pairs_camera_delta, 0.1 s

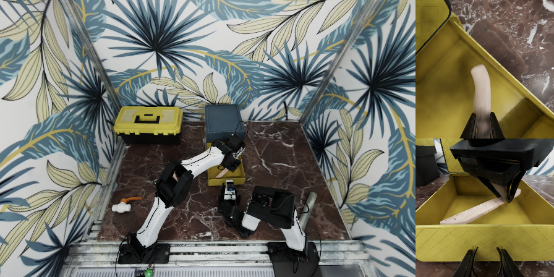R 94 232 917, -5 -64 77, 100 -4 3, 31. L 123 135 964, 27 34 90, 73 54 -42, 15. Camera 902, 1 -62 -78

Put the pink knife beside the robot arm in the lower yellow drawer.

R: position x=+0 y=+0 z=+0 rotation rx=+0.0 ry=-0.1 rz=+0.0 grip=-7 | L: position x=-9 y=+20 z=+22 rotation rx=-1.9 ry=-1.5 rz=+1.8 grip=+13
